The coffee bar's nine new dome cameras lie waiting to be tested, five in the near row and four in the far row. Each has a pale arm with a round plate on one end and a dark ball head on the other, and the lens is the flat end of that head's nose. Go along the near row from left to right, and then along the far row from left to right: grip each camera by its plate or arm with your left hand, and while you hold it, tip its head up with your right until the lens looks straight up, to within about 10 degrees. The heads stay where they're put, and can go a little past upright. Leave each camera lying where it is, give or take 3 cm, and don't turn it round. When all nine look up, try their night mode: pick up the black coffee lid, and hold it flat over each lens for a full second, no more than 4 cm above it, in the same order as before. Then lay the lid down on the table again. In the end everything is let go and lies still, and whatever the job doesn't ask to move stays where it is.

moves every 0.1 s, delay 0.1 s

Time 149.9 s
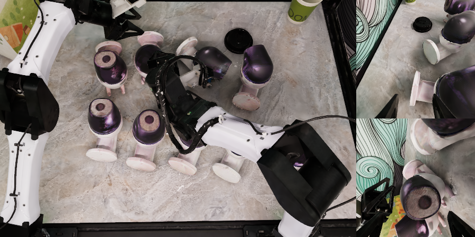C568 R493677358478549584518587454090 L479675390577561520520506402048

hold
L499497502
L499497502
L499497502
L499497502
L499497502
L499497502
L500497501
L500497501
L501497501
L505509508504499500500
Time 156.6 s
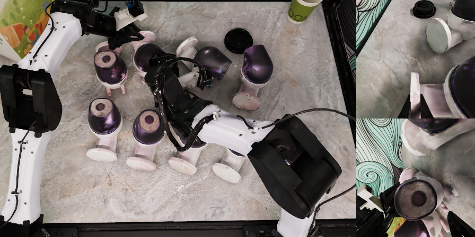C568 R493681361479549584508587451090 L479690392577561519519506402012

R500507518500506506500
R500506514500504503500
R501504511500503502500
R502502510500503502500
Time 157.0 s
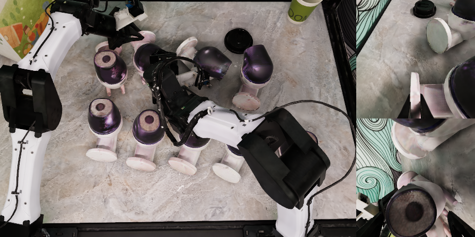C568 R492684364480549585503587450090 L479690392577561519520506402012

R501499510501503502500
R502499509501503502500
R502499509501503502500
R502500509
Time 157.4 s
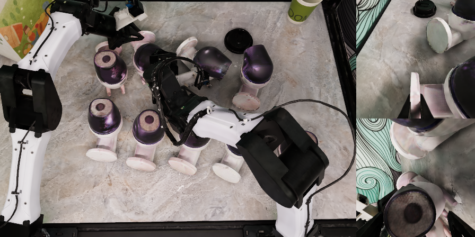C568 R492684365480549585503587450090 L478690392576562519520506402012

R502500508
R502500505
R502499502
hold
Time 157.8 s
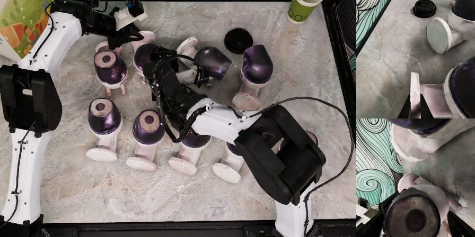C568 R492684367481549585500587450090 L478690392576562519520506402012

hold
R502504499498499497460
R504508498497497496460
R507513493490495487478
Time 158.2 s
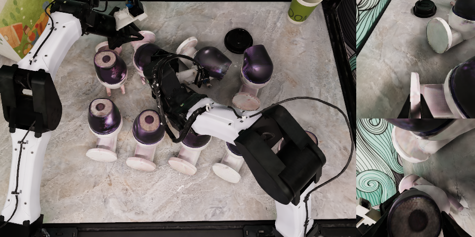C568 R492684367481548586500587451070 L478690392576562519520506402012

R511520487483493478481
R513518485476487465481
R516519482470481456481
R512514486471474450490 L500496500
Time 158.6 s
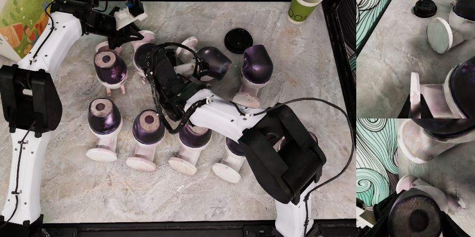C568 R492682368485558580515581444069 L478690392576562520520506402012

R510510488473468447490 L500493500502500499490
R503506491480462447490 L500492499
R497502494485459448490 L500492498
R490498497493456451490 L499492497
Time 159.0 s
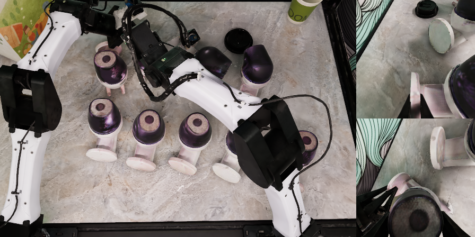C568 R489678372497575566567551445069 L478690393576562521521507402012

R485493500500455453490 L500492496
R484487500508456458490 L500494495
R481481500513457461490 L500496494
R487492496510465470490 L501500493500502499490
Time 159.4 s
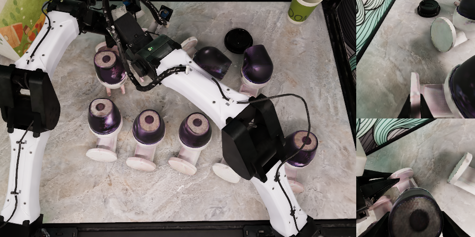C568 R484677373500573568596518481069 L476689393576562522523507403012

R492502493507473478490 L502504493499502499490
R497500494504483487490 L504500493
R498499494501489493490 L505500493
R500499494500494495490 L505500493
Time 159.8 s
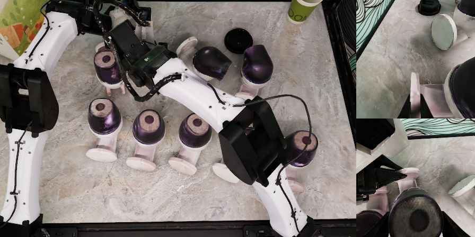C568 R482677373498569572600504500069 L475690393575562522523506403012

R499499493499495497490 L505500493500503499490
R499499493499496498490 L505499493500503499490
R500499494499496498490 L505499493500503499490
R500499494499496498490 L505499493500503500490
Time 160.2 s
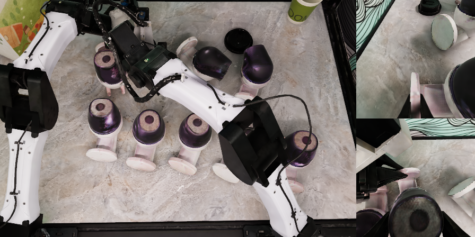C568 R482677373497569573600502502069 L475690393575562522523506403012

R500499495498497498490 L505500494500503500490
R500500495 L504500494
R501499496 L504499495
R501499497 L504500496
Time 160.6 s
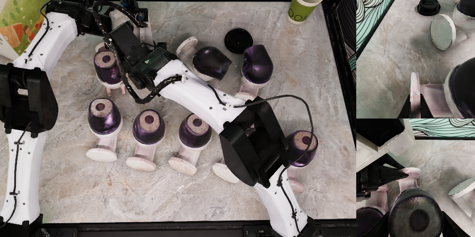C568 R481678372497569572600501504069 L475690393576562521523506403012

R501499498 L503499497
L503499498
L502499499
hold
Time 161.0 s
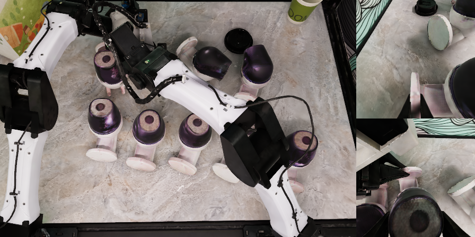C568 R482678371497570571600500505069 L476690392576562520521506402012

hold
hold
R500498499500500500526 L500500500
R501497497500500500526 L499501501
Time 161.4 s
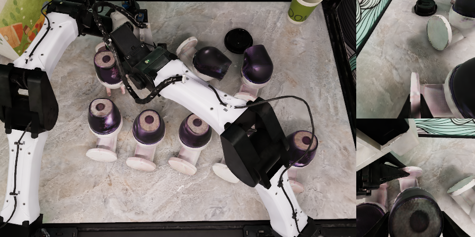C568 R482678371497570571600499505071 L476690392576562520520507402012

R502490496500501500520 L498501501
R502481497502502502500 L494503503498497500490
R502468493502501503500 L489503506498495500490
R501454491504500504500 L488502507497495500490
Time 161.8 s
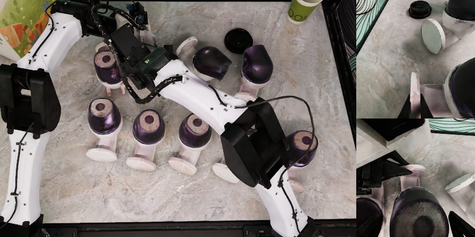C568 R483678369499573568600496506094 L479690390577561518516508402012

R505445488505492501500 L487491506499495499534
R509444485505485497500 L487480505500495499534
R520455485507479493500 L484470501501496499525
R530471487507475490500 L478467498499496500500
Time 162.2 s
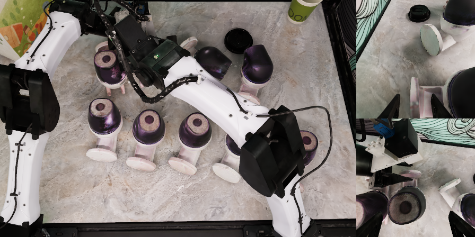C568 R486661363491570570598493519094 L480683389578560519516510402044

R539491492507476489500 L469465501499494502500
R541498499508478491500 L462464505500491503500
R536502502509480493500 L466459510504483504500
R530501502510480494500 L474454511507475505500
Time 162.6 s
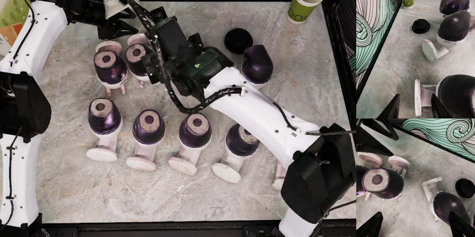C568 R501662359486572568591481538094 L475670388578558522518513402044

R528501503511479495496 L499461508505468505500
R530501504513478495500 L521469510503464503500
R534504505514476494495 L545506509496465503500
R535506506516475493500 L556541509488466503500
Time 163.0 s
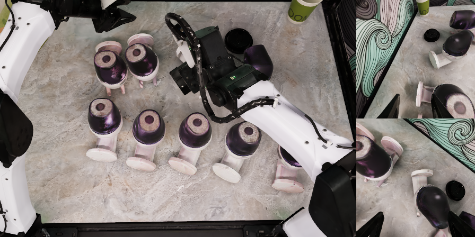C568 R515667356480571568579471554090 L478652383570558540536520409044

R533508506518473491500 L553567509482466507500
R531510506519472490500 L546577509479466510500
R525513507519473490500 L532577515480469513500
R520515508518474490500 L520571518481473514500
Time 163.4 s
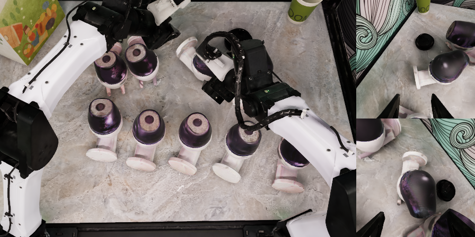C568 R531675356473568568561457567088 L504662377560567543549510414044

R510513507513481493500 L505551524488479511500
R504512507509488496500 L495535528494483507500
R498507507506493499500 L486530525497486506500
R497508505503497501500 L484529521497488505500
